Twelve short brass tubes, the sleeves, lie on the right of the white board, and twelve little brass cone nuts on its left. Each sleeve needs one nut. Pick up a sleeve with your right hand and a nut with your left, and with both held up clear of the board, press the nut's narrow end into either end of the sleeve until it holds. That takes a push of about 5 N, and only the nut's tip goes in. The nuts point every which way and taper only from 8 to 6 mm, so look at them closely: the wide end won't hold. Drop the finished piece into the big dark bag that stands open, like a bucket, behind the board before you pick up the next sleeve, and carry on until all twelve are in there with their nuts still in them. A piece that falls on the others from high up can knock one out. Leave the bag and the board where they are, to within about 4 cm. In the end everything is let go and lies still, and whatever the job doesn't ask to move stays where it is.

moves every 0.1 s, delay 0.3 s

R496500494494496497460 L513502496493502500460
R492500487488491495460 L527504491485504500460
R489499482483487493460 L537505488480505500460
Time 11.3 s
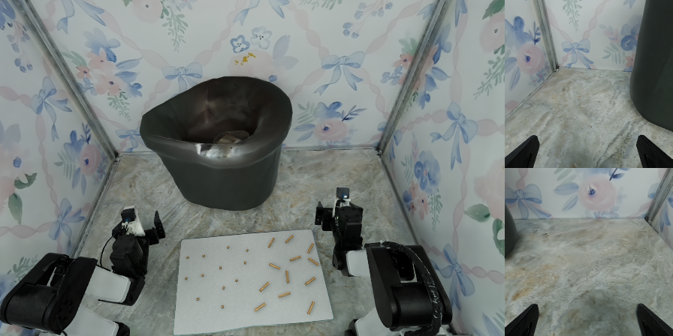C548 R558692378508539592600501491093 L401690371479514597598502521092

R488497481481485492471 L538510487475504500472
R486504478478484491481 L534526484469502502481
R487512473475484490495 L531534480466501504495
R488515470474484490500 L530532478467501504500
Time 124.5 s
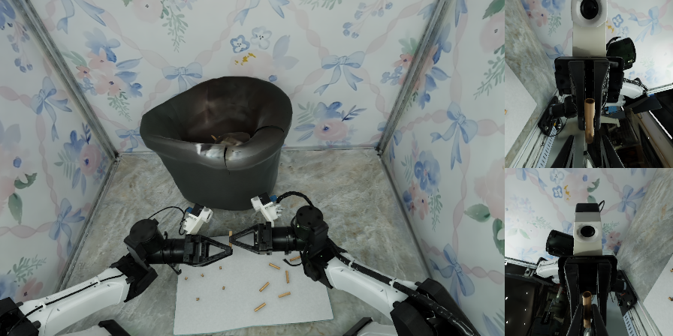C548 R481655332400502499502597526007 L479658323600500498500404472024

R523481507511504490494 L478510498501501514500
R522476511513505487494 L482518492501504519500
R518485513511505483494 L487535487498505524500
R517484520511507479494 L490543488497505529500
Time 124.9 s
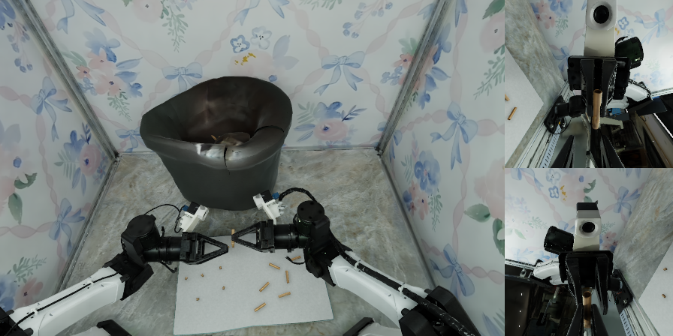C548 R484651334400506502506595530006 L476658325600506501506405470024

R517481523514509478494 L491546488498504531500
R515483525514509476494 L494551488498503532500
R513488527512510475494 L496553487499503533500
R512501520507508480494 L495541488499502525500
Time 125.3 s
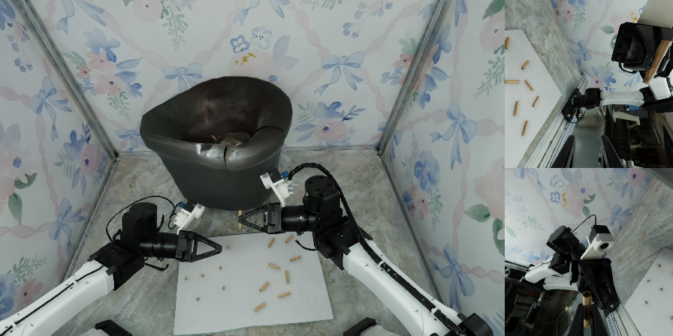C548 R488638338402516508519587545006 L473661325597525500523408468024

R512500519507508480494 L495537491500502525500
R511495521508508480494 L495536492501501525500
R508491519508507484494 L497528493501502521500
R508487522511508484494 L494530493501502522500
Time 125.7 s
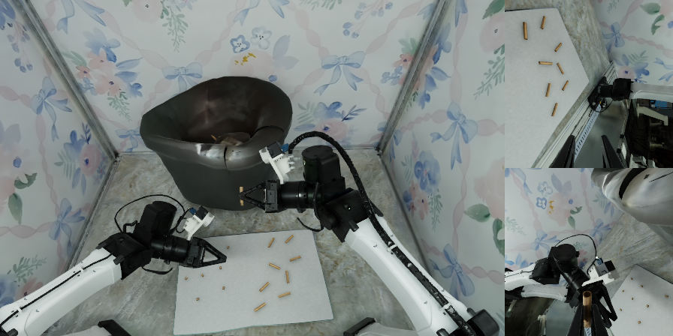C548 R490628345407531520537575555006 L473673324587549498546417468024

R508488522511508482494 L492532494501501525500
R505490520509506485494 L494526493501502521500
R505489524510507484494 L492529492501502522500
R506490526510508483494 L488531493501501524500
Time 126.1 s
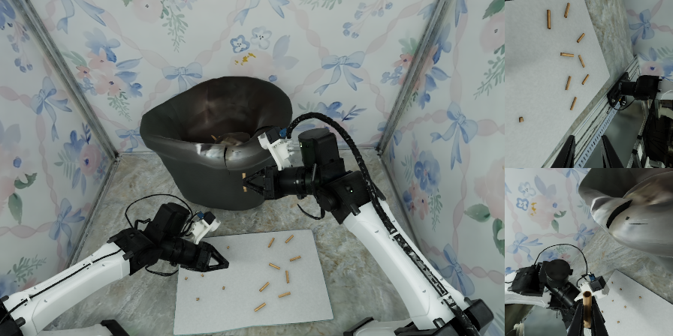C548 R491621352414541531551563558006 L473681323576565498561428467024

R505491523509507486494 L490526493501502521500
R505491527511508486494 L488526493501502522500
R505494530511509485494 L485527493501502524500
R502492530511508487494 L486524493501502522500
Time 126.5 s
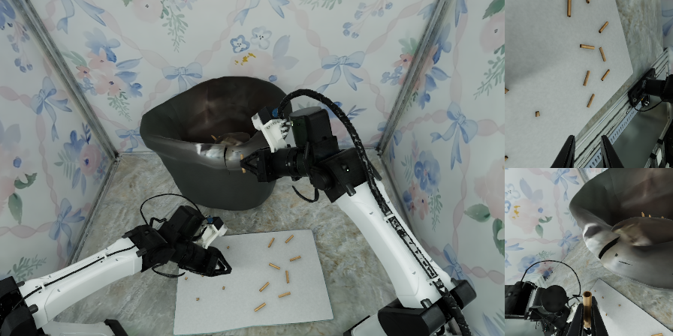C548 R490614360422547541562549562006 L473688322562578498573441465024

R501495535512509488494 L484526493500502523500
R501498538512510488494 L482526493500501523500
R500496540512510490494 L483525492500501523500
R497499543513509491494 L482526492500501523500
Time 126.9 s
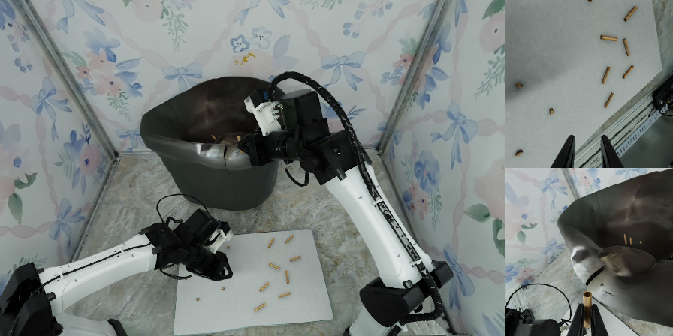C548 R489609368430548552570535562006 L472694322547588499582456463024

R496502545513509493494 L481527492500500524500
R495501545514509495494 L481527493500500524500
R492502547514508496494 L482529493500500524500
R491503547514508497494 L482530493500500524500
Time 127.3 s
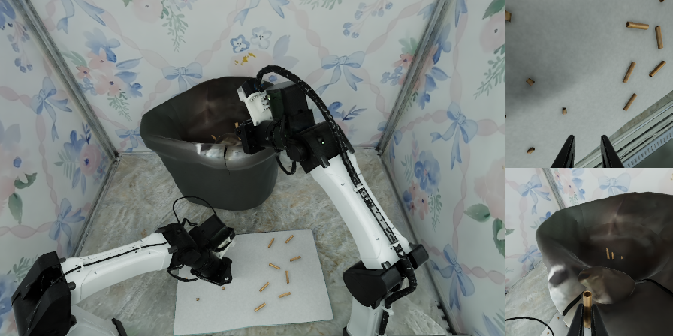C548 R487609379439548562578522559006 L471701321531595499587471461024

R490503545513507498494 L482530493500500524500
R490508543511506498494 L482521493500500518500
R489510541509505498494 L483510494500500513500
R489511538508505498494 L484502494500499509500
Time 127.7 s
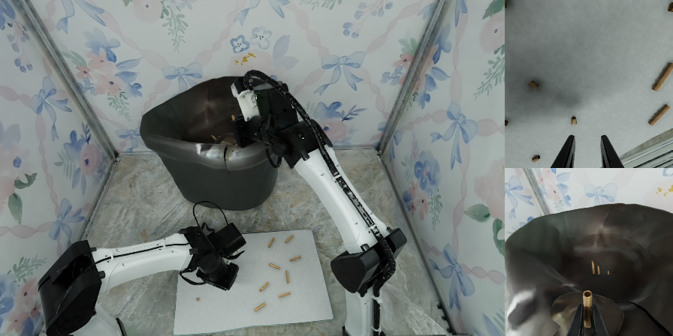C548 R484613392445545571582513555006 L470710321514599501591488460024

R489515536506504497494 L485501493499500508500
R490520534505504497494 L486501492498500508500
R490520531503503497494 L486501492498500507500
R494515522503503498494 L488501493498500506500
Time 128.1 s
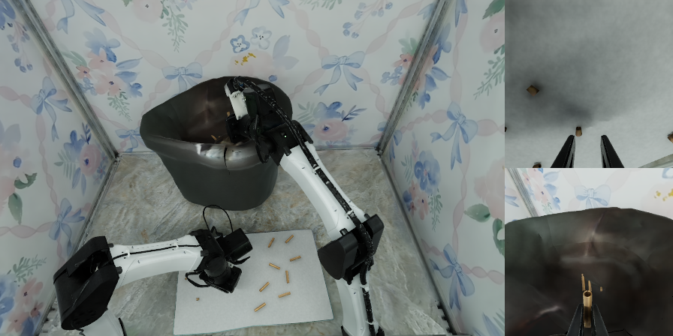C548 R479620404449543575585508552006 L469713322507600502592495460024

R495511518502502498494 L490501494498500505500
R497510514501502498494 L493501496499500503500
R496511515 L496501498
R496516513500501497494
